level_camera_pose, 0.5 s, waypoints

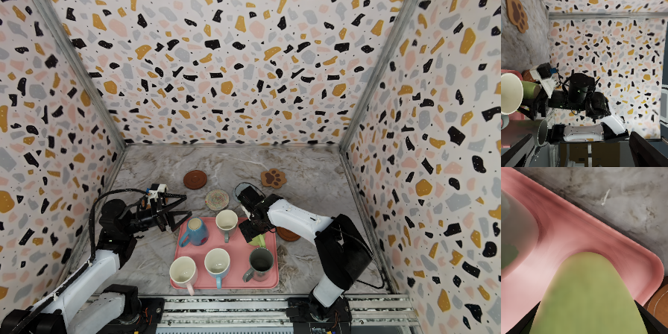R 40 824 388, -10 98 17, 86 0 50, 81. L -189 633 373, 92 0 38, 0 -100 0, 91. Camera 886, 2 76 65, 100 -2 0
R510706347490598517586500550081 L453658343592500538500400500091

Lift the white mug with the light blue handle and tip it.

R510708347490598517586501550092 L453658343592500538500400500092
